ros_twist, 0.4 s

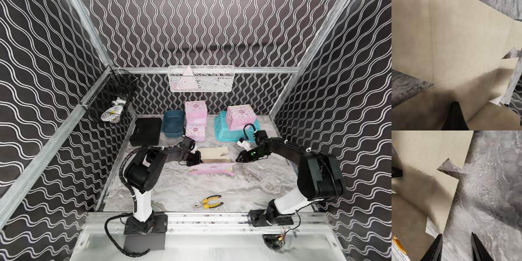R 292 -212 60, 10 53 -84, 27 -83 -49, 34. L 314 17 14, 5 -65 -76, 7 -76 65, 0. Camera -60 72 799, 63 -3 -78, -5 -100 0

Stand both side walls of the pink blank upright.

right_twist: {linear: {x: 0.025, y: 0.024, z: -0.007}, angular: {x: 0.00, y: 0.23, z: -0.16}}
right_gripper: {position: 0.034}
left_twist: {linear: {x: 0.000, y: 0.000, z: 0.000}, angular: {x: 0.00, y: 0.00, z: 0.00}}
left_gripper: {position: 0.000}
